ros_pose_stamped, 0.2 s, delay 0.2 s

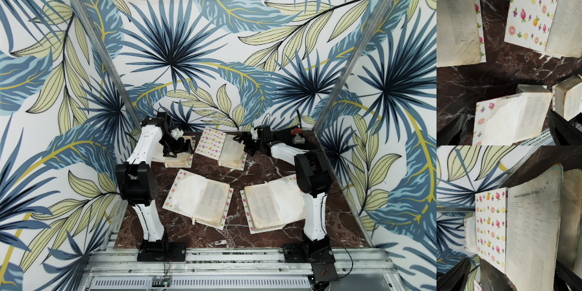R 517 -49 110, 52 68 -53, -10 -56 -82, 92. L 394 239 183, 13 -38 -91, -6 -92 38, 92. Camera -140 45 879, 64 3 -77, 1 -100 -3
right_pose: {position: {x: 0.5171, y: -0.0488, z: 0.1099}, orientation: {x: -0.857, y: 0.169, z: -0.214, w: 0.437}}
right_gripper: {position: 0.0921}
left_pose: {position: {x: 0.3938, y: 0.2394, z: 0.1830}, orientation: {x: 0.978, y: -0.016, z: 0.068, w: 0.195}}
left_gripper: {position: 0.0921}

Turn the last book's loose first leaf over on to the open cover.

right_pose: {position: {x: 0.5312, y: 0.0076, z: 0.1732}, orientation: {x: -0.835, y: 0.189, z: -0.233, w: 0.461}}
right_gripper: {position: 0.0922}
left_pose: {position: {x: 0.3935, y: 0.2394, z: 0.1830}, orientation: {x: 0.978, y: -0.016, z: 0.068, w: 0.195}}
left_gripper: {position: 0.0926}
